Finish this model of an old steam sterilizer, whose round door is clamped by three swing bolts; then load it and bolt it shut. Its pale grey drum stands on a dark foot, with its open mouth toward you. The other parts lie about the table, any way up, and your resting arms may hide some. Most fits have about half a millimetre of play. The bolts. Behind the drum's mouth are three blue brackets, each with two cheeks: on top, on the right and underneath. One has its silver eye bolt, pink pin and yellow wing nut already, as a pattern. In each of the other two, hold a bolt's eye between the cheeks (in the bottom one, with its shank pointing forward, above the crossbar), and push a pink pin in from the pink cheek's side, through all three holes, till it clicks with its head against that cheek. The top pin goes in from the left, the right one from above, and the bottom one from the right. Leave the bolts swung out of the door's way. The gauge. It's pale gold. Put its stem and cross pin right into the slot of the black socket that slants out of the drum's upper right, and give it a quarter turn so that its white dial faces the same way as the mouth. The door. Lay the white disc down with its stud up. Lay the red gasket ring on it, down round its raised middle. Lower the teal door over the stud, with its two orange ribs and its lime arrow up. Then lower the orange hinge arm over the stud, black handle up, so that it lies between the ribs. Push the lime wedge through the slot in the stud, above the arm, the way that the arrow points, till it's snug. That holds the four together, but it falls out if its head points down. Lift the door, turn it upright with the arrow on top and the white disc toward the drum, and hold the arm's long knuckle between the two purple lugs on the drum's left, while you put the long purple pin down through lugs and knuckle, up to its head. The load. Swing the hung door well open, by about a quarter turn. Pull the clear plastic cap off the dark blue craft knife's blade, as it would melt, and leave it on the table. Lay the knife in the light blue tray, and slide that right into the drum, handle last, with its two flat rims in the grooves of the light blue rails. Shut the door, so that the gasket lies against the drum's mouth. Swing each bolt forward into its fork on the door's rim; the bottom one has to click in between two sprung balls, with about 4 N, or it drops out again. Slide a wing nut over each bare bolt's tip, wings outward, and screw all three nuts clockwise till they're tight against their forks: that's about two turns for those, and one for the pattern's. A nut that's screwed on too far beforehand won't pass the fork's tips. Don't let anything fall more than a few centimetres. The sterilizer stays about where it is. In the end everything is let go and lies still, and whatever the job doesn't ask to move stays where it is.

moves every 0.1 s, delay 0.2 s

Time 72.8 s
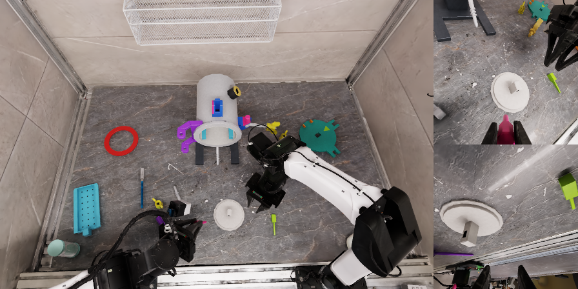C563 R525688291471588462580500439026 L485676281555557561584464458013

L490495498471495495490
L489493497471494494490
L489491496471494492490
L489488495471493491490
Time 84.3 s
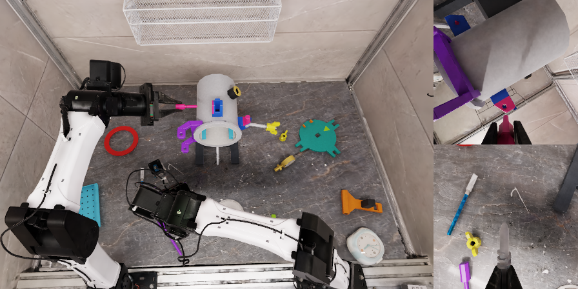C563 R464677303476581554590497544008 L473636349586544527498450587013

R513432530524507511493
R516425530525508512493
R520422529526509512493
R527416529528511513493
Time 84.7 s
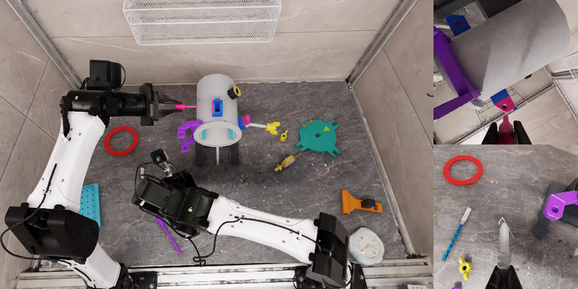C563 R466665311474568569591494541008 L473636349586544527498450587013

R523428523523510512493
R525422523523511514493
R529422524524512515493
R536419528525513515493
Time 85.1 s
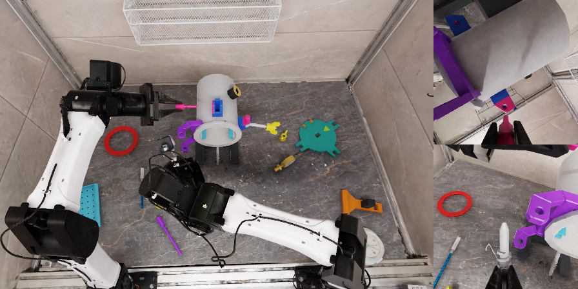C563 R471651318474552581593492535008 L473636349586544527498450587013

R531431523521511514493
R534432527521512514493
R537437530520513513493
R541442531520513511493
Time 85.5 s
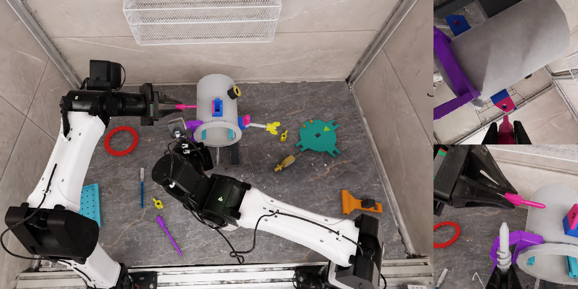C563 R478638327479536591596493526008 L473636349586544527498450587013

R544443531519514511493
R536448520516511511493
R532449514515509510493
R533452512514509509493
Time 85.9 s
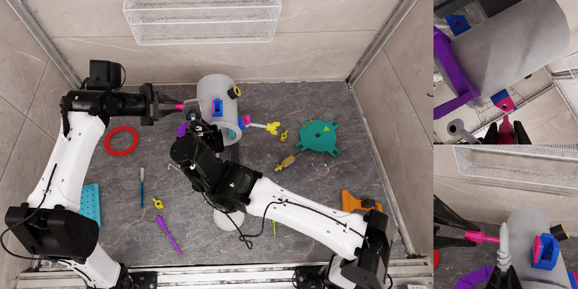C563 R487631338488524596599493515008 L473636349586544527498450587013

R531457511513508508493
R528461511511507508493
R523465511510505508493
R517468510508503508493
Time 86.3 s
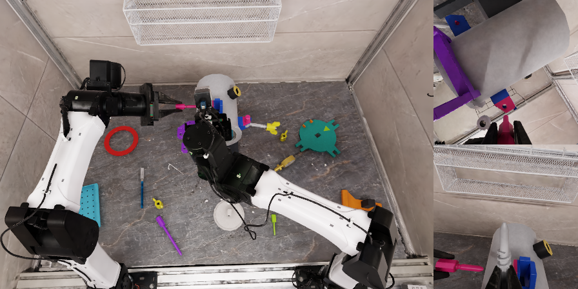C563 R492626345493517598599493508008 L473636349586544527498450587013

R511471509508502508493
R507473509507501508493
R503474507507500509493
R502475507506500508493
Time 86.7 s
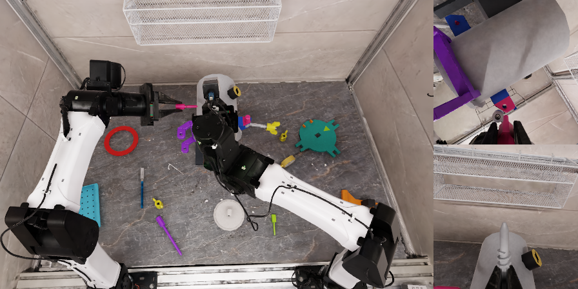C563 R497624349497514599600493504008 L473636349586544527498450587013

R501476507506500508493
R501477508506500508493
R501478506506500508493
R501478504506500507493
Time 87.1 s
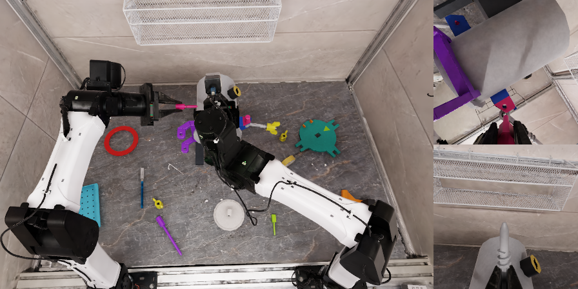C563 R497624352498513599600493503008 L473636349586544527498450587013

R501476504506500508493
R501476503506500508493
R501476502506500508493
R502477500506500508493
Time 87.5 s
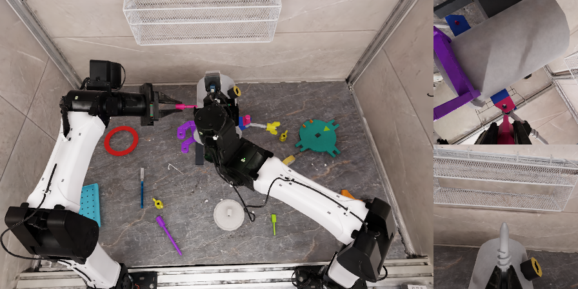C563 R497624354498514599600493503008 L473636349586544527498450587013

R502477500506500508493
R502477500506500508493
R502477500506500508493
R502477500506500508493
R502477500506500508493
R502478500506500507493
R502478500506500507493
R502478500506500507493
R502479500505500507493
R502479500505500507493
R502479500505500507493
R502479500505500507493
R502480500505500507493
R502480500505500507493
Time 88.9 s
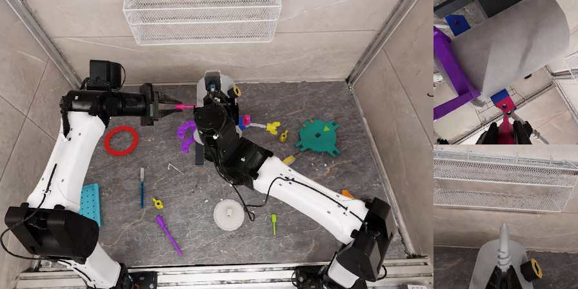C563 R497623354498513599600493503008 L473636349586544527498450587013

R502480500505500507493
R502480500505500506493
R502480500505500507493
R502480500505500506493
R502481500505500506493
R502481500505500506493
R502481500505500506493
R502481500505500506493
R502481500505500506493
R502481500505500506493
R502482500505500506493
R502481500505500506493
R502482500505500507493
R501488500504500506493
R500494501503500505493
R499495501503500504493
R501498500504500506493
R501500499505500507493
R502504499504499507493
R502507499503499506493
R502508499502498505493
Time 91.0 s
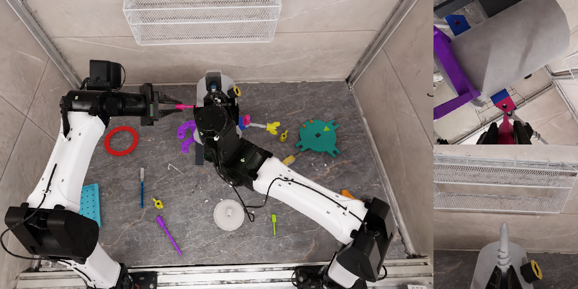C563 R497623354499511599600496502008 L473636349586544527498450587013

R501512499501498503493
R501515500
R501515500
R500517500498498499493
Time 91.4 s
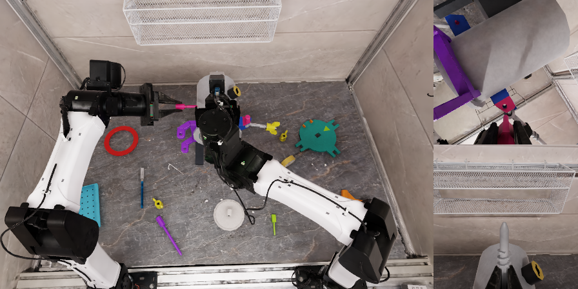C563 R498623353499507600600500501008 L473636349586544527498450587013

R500517501497498499493
R500517501497498498493
R500517501497498498493
R500517501497498498493
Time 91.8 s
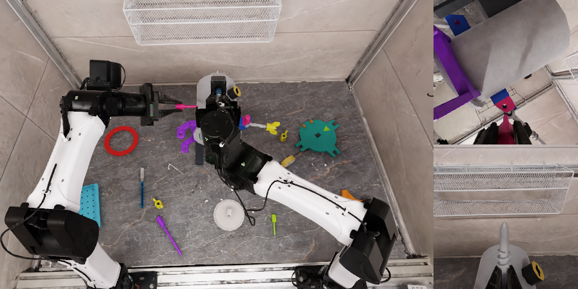C563 R498623353499506600600502501008 L473636349586544527498450587013

R500517501497498498493
R500517501497498498493
R500517501497498498493
R500517501497498498493
R500517501497498498493
R500517501497498498493
R500517501497498498493
R500517501497498498493
R500517500497498498493
R500516500497498498493
R500517501496498498493
R498508498498498499493
R496500496500499499493
R496500496
R496500496
R496503496
R497507496497499497493
R499508497497500496493
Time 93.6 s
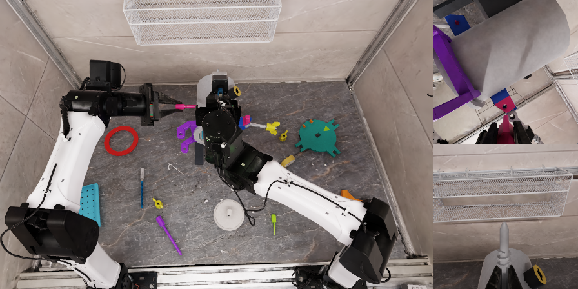C563 R498621353498503600600505502008 L473636349586544527498450587013

R500508498497500496493
R500507498497500496493
R500506498497500497493
R500505498
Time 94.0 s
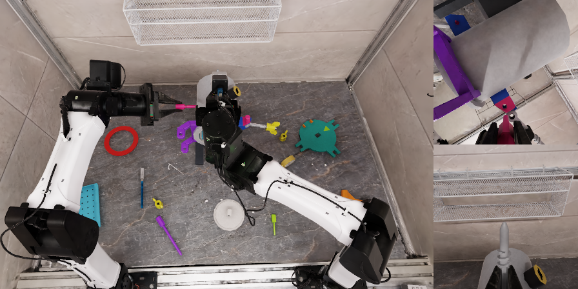C563 R498621353498504600600504502008 L473636349586544527498450587013

R500504498
R499504498
R499503499
hold
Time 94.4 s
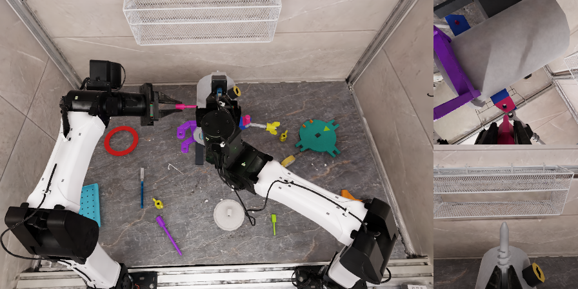C563 R498622353498506600600502501008 L473636349586544527498450587013

R500497500
R500497500
R500497500
R500497500
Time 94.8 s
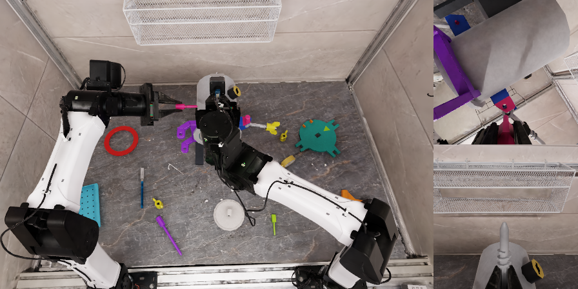C563 R498623353498507600600500502008 L473636349586544527498450587013

R500497500
R500497500
R500497500
R500497500
R500501500
R500504500500500500493
R500506500
R500509500
R499512500
R499514500
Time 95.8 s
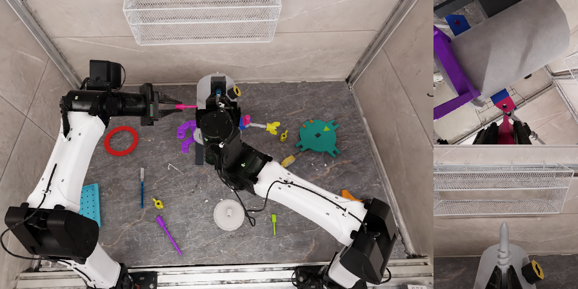C563 R498623353499506600600501501008 L473636349586544527498450587013

R499515501
R499514501498499498493
R499512501498499497493
R499511501498499497493
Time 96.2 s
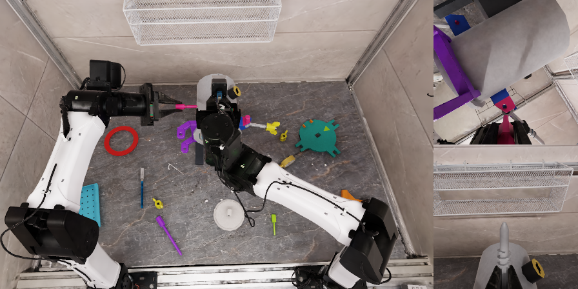C563 R498624353499506600600503501008 L473636349586544527498450587013

R499511501498499497493
R499511501498499497493
R499511501498499497493
R499509501498499497493
R499506501
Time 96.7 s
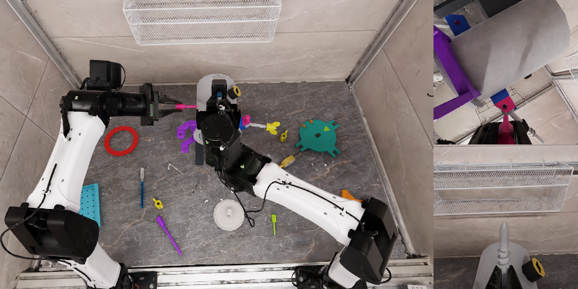C563 R498625353499506600600502501008 L473636349586544527498450587013

R499504501
R499504501
R500504501
R500504501
R500504500
R500503500
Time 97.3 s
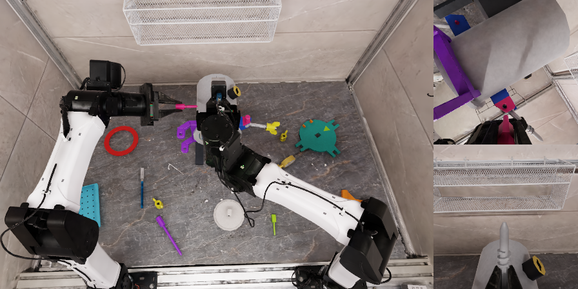C563 R498626353498506600600502502008 L473636349586544527498450587013

R500502500
hold
hold
hold
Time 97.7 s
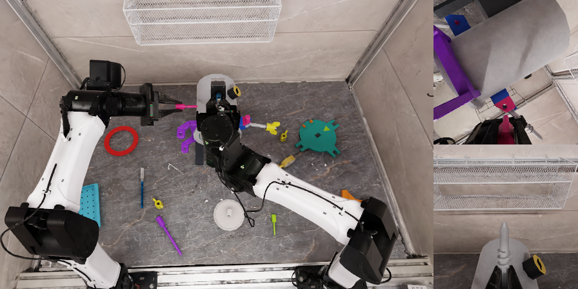C563 R498627353498507600600501502008 L473636349586544527498450587013

hold
L507500502502500499490
L513500504503501499490
L512499504503500499490
L515499503
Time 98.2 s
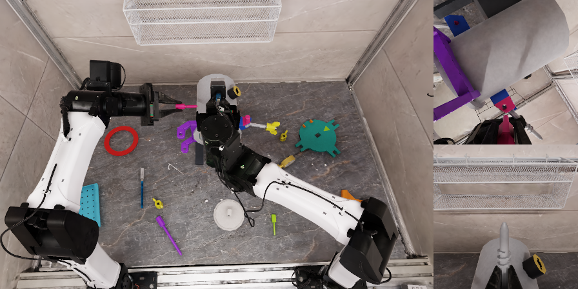C563 R498627353498507600600501502008 L474636349586544527498450586013

L514502501501500499490
L512502501
L511501500500500500490
L508499501
